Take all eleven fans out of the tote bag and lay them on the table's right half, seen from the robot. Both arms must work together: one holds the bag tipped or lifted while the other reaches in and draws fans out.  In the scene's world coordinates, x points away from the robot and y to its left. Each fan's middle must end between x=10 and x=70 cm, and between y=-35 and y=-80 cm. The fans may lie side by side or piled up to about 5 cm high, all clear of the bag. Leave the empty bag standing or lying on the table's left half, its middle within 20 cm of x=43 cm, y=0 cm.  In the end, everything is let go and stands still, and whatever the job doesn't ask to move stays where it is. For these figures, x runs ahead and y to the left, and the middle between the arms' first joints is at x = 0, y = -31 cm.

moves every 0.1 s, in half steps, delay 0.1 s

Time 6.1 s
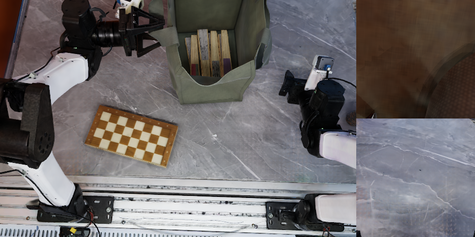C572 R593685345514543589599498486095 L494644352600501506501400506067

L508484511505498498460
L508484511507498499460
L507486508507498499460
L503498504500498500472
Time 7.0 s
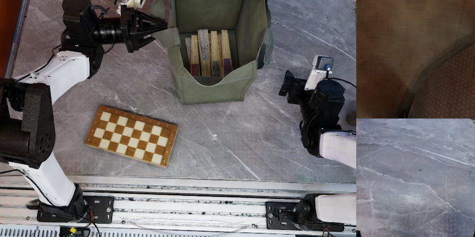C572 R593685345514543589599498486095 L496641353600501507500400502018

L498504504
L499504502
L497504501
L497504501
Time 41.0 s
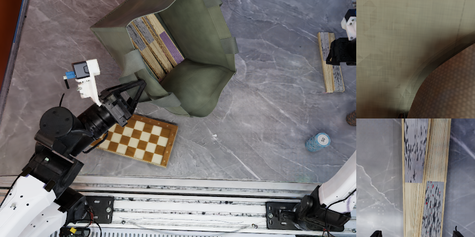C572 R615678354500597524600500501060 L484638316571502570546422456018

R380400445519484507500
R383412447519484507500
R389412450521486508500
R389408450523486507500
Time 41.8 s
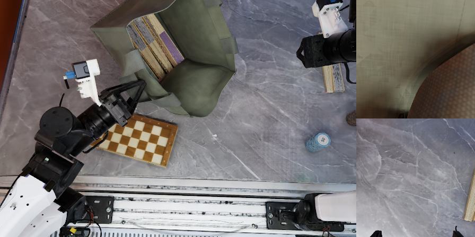C572 R577647340487587547597501525060 L484638316571502570546422456018

R403438452522484510500
R416450458519486511500
R428460466519488511500
R447470481515494510500
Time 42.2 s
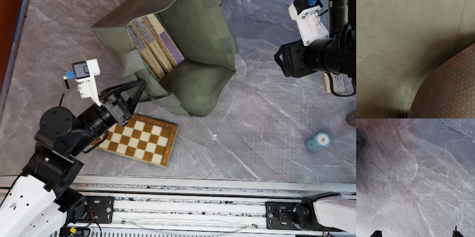C572 R560638333476581553593503537060 L484638316571502570546422456018

R444468482519490511494
R437466483521488512494
R423462477524482514500
R441464483523488513500
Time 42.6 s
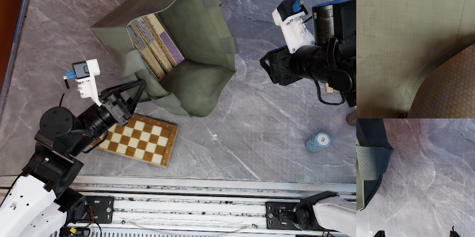C572 R550636329469578555589504545055 L484638316571502570546422456018

R442462486524488516500
R436462485524486516500
R417460479526480519500
R411462482526478519493
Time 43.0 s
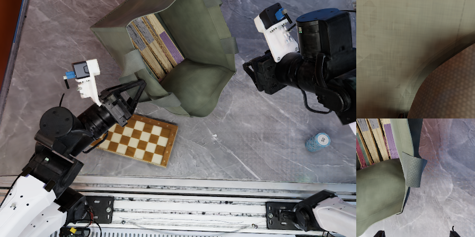C572 R540633325459571557584505555055 L484638316571502570546422456018

R411466487526480519493
R409466492526482519500
R435470498521488517500
R440488514517494515500
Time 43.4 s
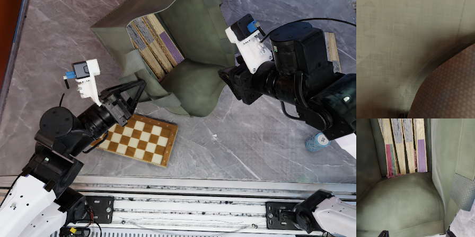C572 R526632321447564556575505566049 L484638316571502570546422456018

R440508529513498510500
R426528536510498507500
R442524530508500506500
R450526536508504506500
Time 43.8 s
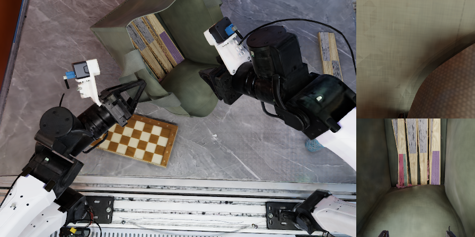C572 R516637324443563554572505570049 L484638316571502570546422456018

R454524542508506506500
R444536549505506504500
R455530539503504504500
R455528539505504504500
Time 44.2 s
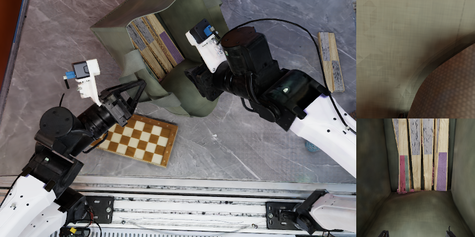C572 R509646329445565552572505569049 L484638316571502570546422456018

R451518543508506506500
R439524549508504506500
R450516540508504506500
R451512543510506507500
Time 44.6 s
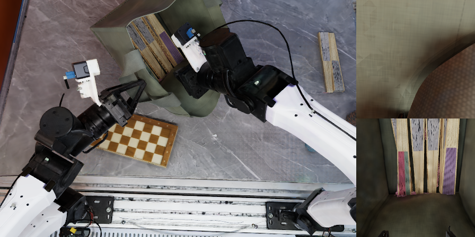C572 R503656334446568550572505570049 L484638316571502570546422456018

R450508545511506510500
R438518552511506510500
R449514542510504507500
R450518540510504507500
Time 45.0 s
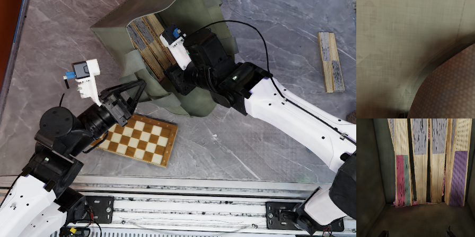C572 R496664339447569550572505569049 L484638316571502570546422456018

R449516542511504510500
R442520548513506510500
R450518540511506510500
R456514537509506509500
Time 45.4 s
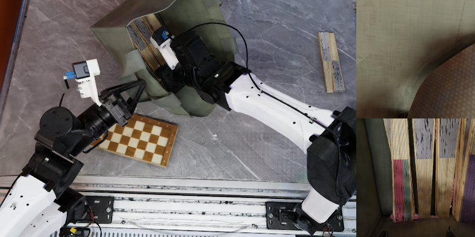C572 R491672343447568550572504569049 L484638316571502570546422456018

R460502534511504510500
R461494537513504510500
R464498529511504510500
R468498525509504509500
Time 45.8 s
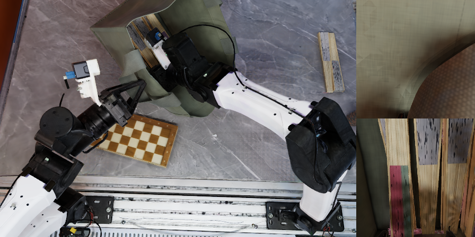C572 R487676347447568551572505569049 L484638316571502570546422456018

R472494522509504509500
R475490521508504506500
R475488521508504506500
R475490521508506506500
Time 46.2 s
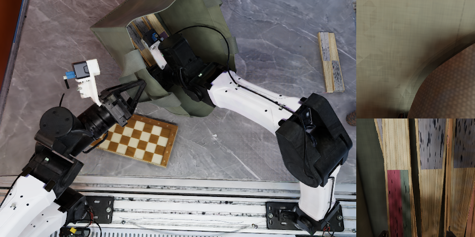C572 R484678348446567551572505569049 L484638316571502570546422456018

R476496518508504506500
R480496515508504506500
R484490515508504506500
R485482513508504506500
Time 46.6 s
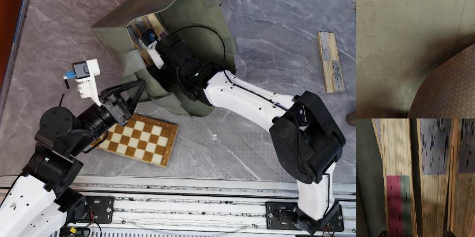C572 R483680349447567551572504569049 L484638316571502570546422456018

R486480511507504508500
R486480511508504506500
R486480511508504506500
R489484510506504505500
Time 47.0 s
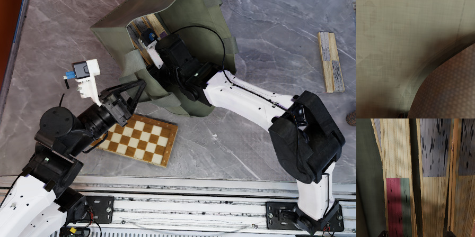C572 R482679350446566553572504569049 L484638316571502570546422456018

R492490507505504504500
R497498505
hold
hold
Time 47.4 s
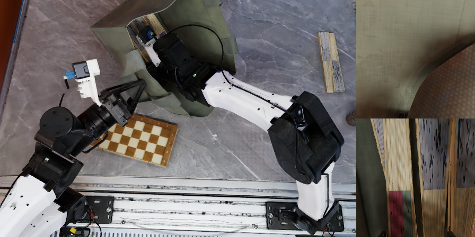C572 R481678351446563555573504568049 L484638316571502570546422456018

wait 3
R496502500
R491502505
R486504507
R485504508
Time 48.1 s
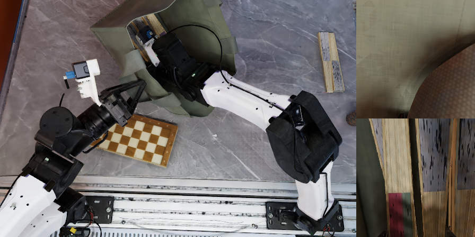C572 R480678352445563555573504568049 L484638316571502570546422456018

R488506506
R495506502
R501506498
R504506497
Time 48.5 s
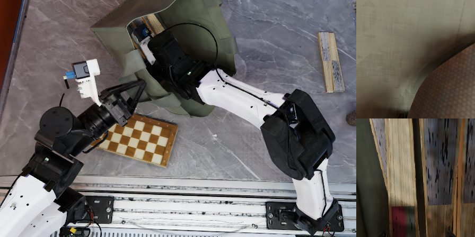C572 R478678353445562556573504568049 L484638316571502570546422456018

R504506497
R504506497
R504506497
R501506498
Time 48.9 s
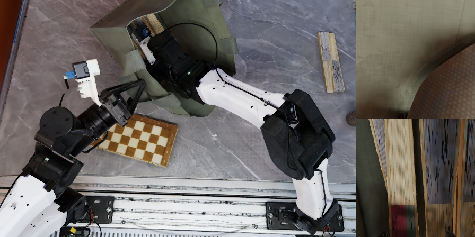C572 R478678352445563555573504568049 L484638316571502570546422456018

hold
hold
hold
hold
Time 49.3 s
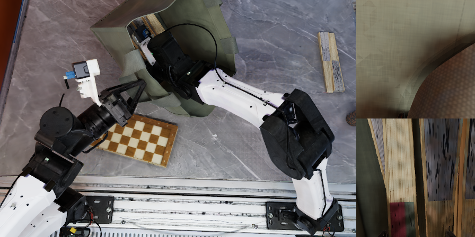C572 R478679352446564555573504568049 L484638316571502570546422456018

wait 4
R498500504
R495502506
R496504505500500500520
R496506503498500499520
R500506500498500499512
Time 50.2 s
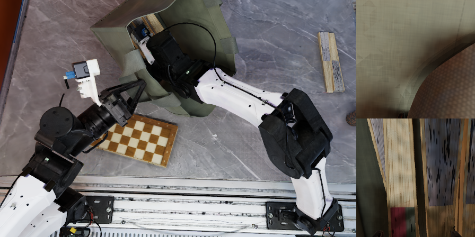C572 R478679353446564555573504568068 L484638316571502570546422456018

hold
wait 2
R499508502
R496512505
R495512506
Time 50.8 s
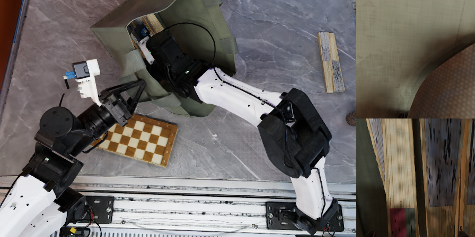C572 R477680353446564555573504568068 L484638316571502570546422456018

R495512506
R492510507
R492508507
R493504506
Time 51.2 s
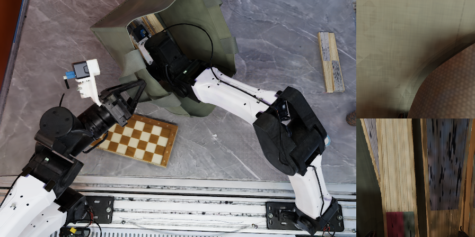C572 R476682354446565554573504568068 L484638316571502570546422456018

R496500503
R498496504
R496494503
R496496503
R499496502
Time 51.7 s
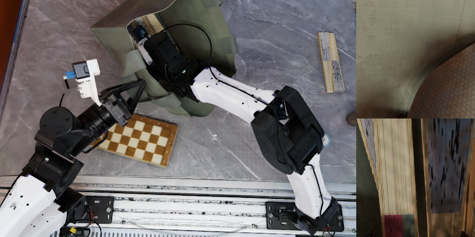C572 R476682354446565554574504568068 L484638316571502570546422456018

hold
hold
R499498502502500501460
R499500502502500501460
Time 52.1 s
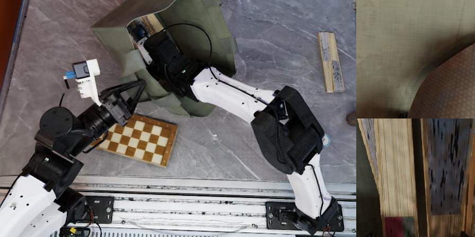C572 R476682355446564555573504568051 L484638316571502570546422456018

R502500501500500500460
R500500500500500500460
R500500500500500500460
R502502501500500500460
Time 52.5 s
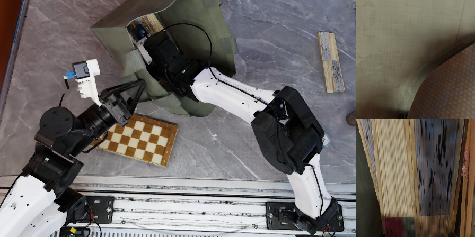C572 R476682355446564555573504568050 L484638316571502570546422456018

R504488497
R508476493
R511464490
R515452487
R515454487
R514454489
R513460491
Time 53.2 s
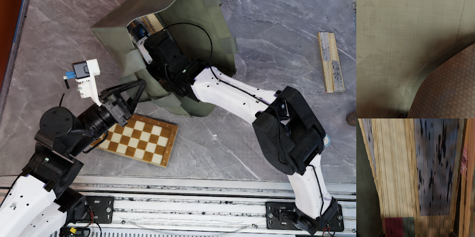C572 R477681354446564554573504568050 L484638316571502570546422456018

R512464493
R512464493
R511464492
R511468492
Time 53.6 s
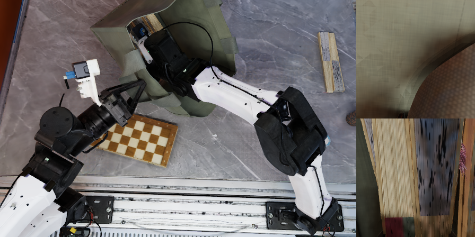C572 R477679354446565554573504568050 L484638316571502570545422456018

R506478496
R504494500
R502508501
R500510500
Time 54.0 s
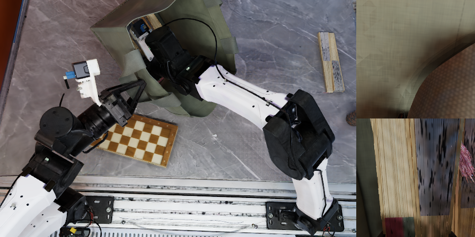C572 R478675353446564555573504568050 L484638316571502570545422456018

R500508500
R497504501
R497504501
R496502503
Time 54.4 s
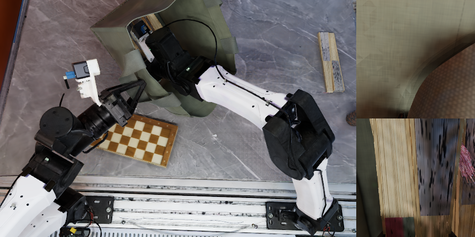C572 R478676353446565554573504568050 L484638316571502570545422456018

R498502504
hold
hold
hold
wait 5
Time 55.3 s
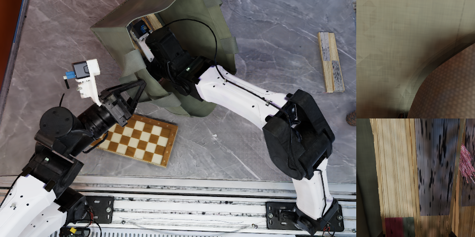C572 R478675353446564555573504568050 L484638316571502570545422456018

hold
R500504500
R501502503494512508490
R504498506486526516490
R505496509480536524490
R507494512478544527490
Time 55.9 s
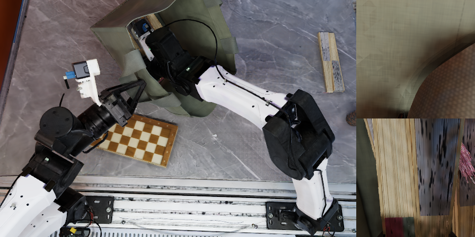C572 R478675353447563556578511562050 L484638316571502570545422456018

R508490511477546529490
R509484509477548531490
R518470495475546530490
R526454483473546529490
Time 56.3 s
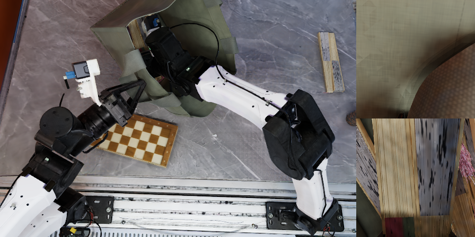C572 R480675355451563560586528542050 L484638316571502570545422456018

R546422455475534519490
R561388432479520512490
R577366412483506503490
R583368404486498498490
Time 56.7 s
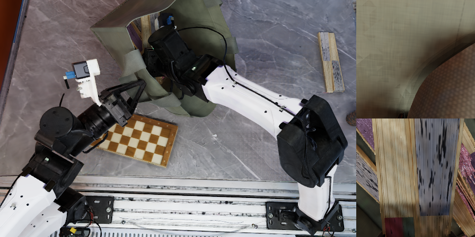C572 R486664349453566559588539527050 L484638316571502570545422456018

R584410407485488489490
R582448415484482482490
R579466422486476478490
R564484440488480479490
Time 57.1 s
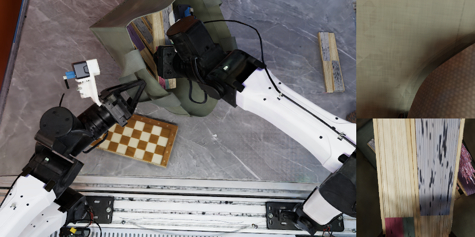C572 R496649338451569553587538531050 L483638317571502570546423456018

R575470429490480480490
R587452415491476478490
R598422405492480483490
R603398405497486488490
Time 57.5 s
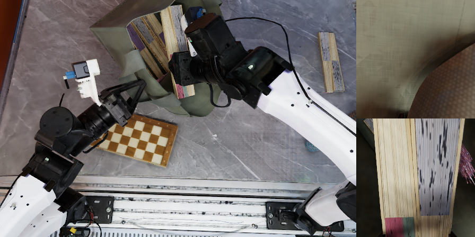C572 R507643329454575547588531536050 L483638317571502570546423456018

R599408425496494489490
R597426444494498488490
R599452458491502487490
R574478464491500487490
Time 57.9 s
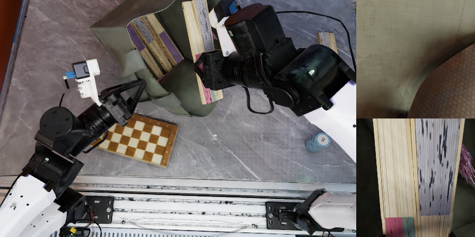C572 R520629323455576548588529536050 L483638317571502570546423456018

R573494477491500487490
R579502491492502485490
R590504505492506485490
R572498501495504487490
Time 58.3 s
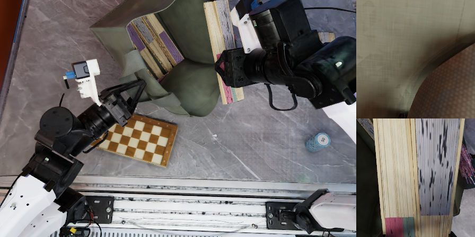C572 R534631325464581546593524529050 L483638317571502570546423456018

R568500501495502487490
R567502503495502487490
R581508512494506484490
R565508508495504487490
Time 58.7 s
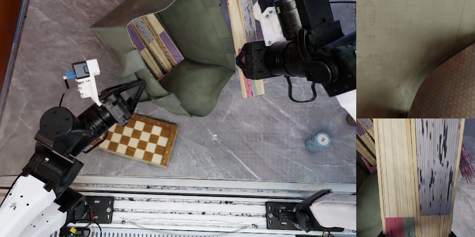C572 R543632328470583547595520525050 L483638317571502570546423456018

R562514509493504486490
R565522513490504484490
R577528519488506483490
R563522512489504486490
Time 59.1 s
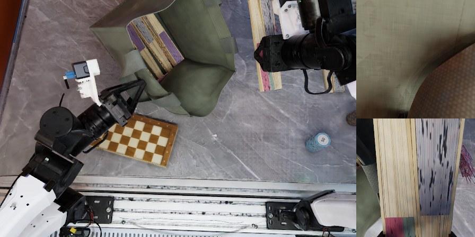C572 R553636333477586546597515519050 L483638317571502570546423456018

R557524509491502487490
R559526510491502487490
R569536517488504488490
R558534512487504490490
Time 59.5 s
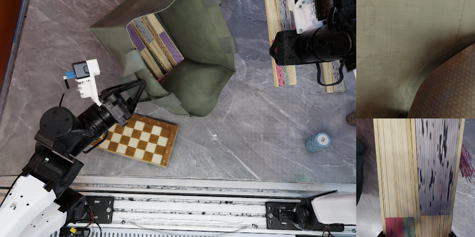C572 R563639337484588544598511514050 L483638317571502570546423456018

R551542513487502490490
R551546513486502491490
R558556518486502491490
R549550512486502493490
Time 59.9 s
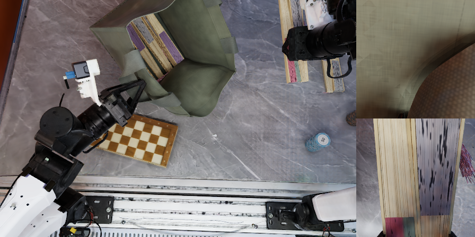C572 R572645342489591541599507510050 L483638317571502570546423456018

R544556510486500493490
R545556512485500495490
R550566515485502495490
R541556511485502495490
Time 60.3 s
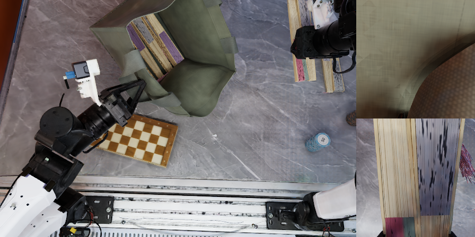C572 R580653346493593536600505506050 L483638317571502570546423456018

R540558508484502497490
R543556512486500496490
R550566515484502497490
R542554509486502498490
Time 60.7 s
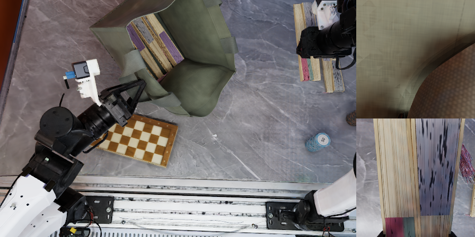C572 R588662350495595531600504503050 L483638317571502570546423456018

R540556508484502497490
R541552511485500495490
R550558517485502495490
R541544513486502496490
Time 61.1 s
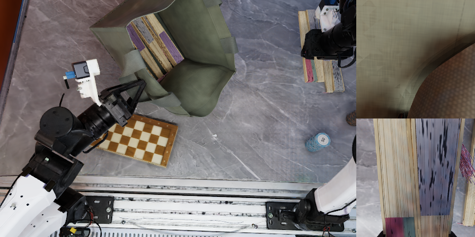C572 R595674354497597524600503500050 L483638317571502570546423456018

R542544513488502497490
R542544513488502497490
R540546514488502497490
R531556508488500497490
